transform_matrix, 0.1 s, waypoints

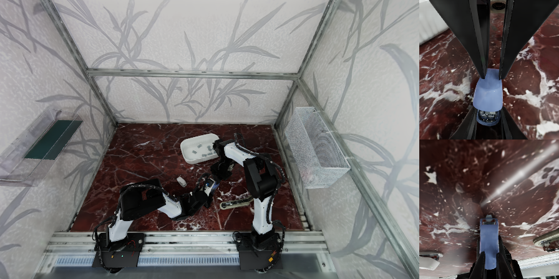R 273 -125 53, -27 24 -93, -70 -71 2, 11. L 243 -95 12, 70 -53 -48, -61 -79 -1, 28. Camera -130 -64 901, 63 -2 -78, -1 -100 3
right matrix: 0.658 -0.703 -0.271 0.273 -0.662 -0.711 0.237 -0.125 -0.359 0.023 -0.933 0.053; gripper: 0.011
left matrix: 0.379 -0.607 0.699 0.243 -0.297 -0.795 -0.529 -0.095 0.876 -0.007 -0.482 0.012; gripper: 0.028

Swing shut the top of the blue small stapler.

right matrix: 0.651 -0.711 -0.268 0.258 -0.666 -0.703 0.249 -0.117 -0.365 0.017 -0.931 0.050; gripper: 0.010
left matrix: 0.389 -0.625 0.677 0.236 -0.323 -0.781 -0.535 -0.094 0.863 -0.010 -0.505 0.005; gripper: 0.022
